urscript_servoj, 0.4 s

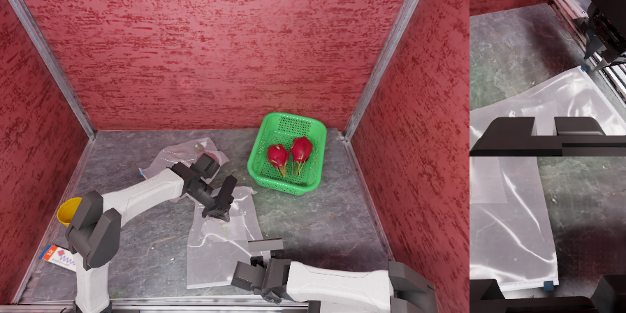R joints 72 66 34 -53 30 66, 97 -171 32, 51 -7 -86, 5 -99 12, 40. L joints -39 114 90 -45 46 61, 275 -42 92, -27 -71 -65, -94 34 1, 0. Camera -119 -61 886, 64 -1 -77, 0 -100 1
servoj([1.2638, 1.1438, 0.6000, -0.9319, 0.5311, 1.1519]) # right
rq_move(118) # right
servoj([-0.6815, 1.9918, 1.5665, -0.7913, 0.8000, 1.0733]) # left
rq_move(255) # left

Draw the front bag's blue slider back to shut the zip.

servoj([1.2086, 1.1755, 0.5678, -0.8447, 0.5175, 1.0690]) # right
rq_move(116) # right
